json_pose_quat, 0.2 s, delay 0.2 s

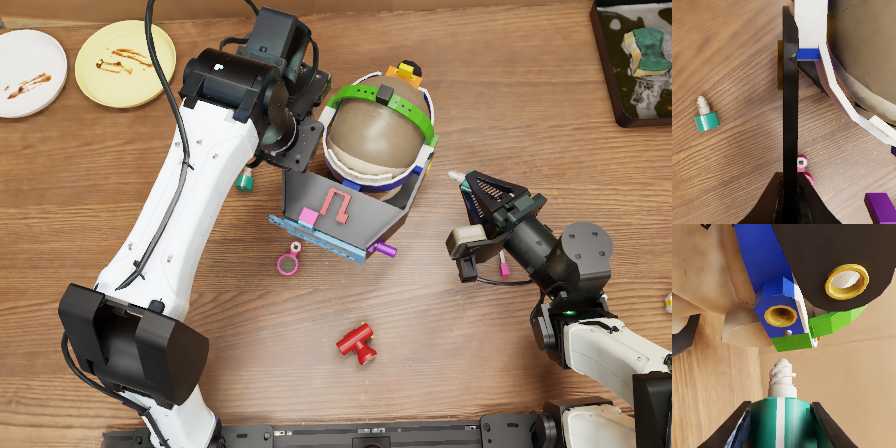R 340 -145 160, 83 55 -12, 21 -12 97, 27. L 379 102 208, 22 -11 -97, -45 -89 0, 5. Camera 36 34 888, 33 1 -94, -3 -100 -3
{"right": {"position": [0.340, -0.145, 0.160], "rotation": [0.250, 0.422, 0.616, 0.616], "gripper": 0.027}, "left": {"position": [0.379, 0.102, 0.208], "rotation": [0.030, 0.966, -0.228, 0.119], "gripper": 0.005}}

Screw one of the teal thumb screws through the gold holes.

{"right": {"gripper": 0.000}, "left": {"position": [0.380, 0.100, 0.205], "rotation": [0.029, 0.966, -0.230, 0.118], "gripper": 0.000}}
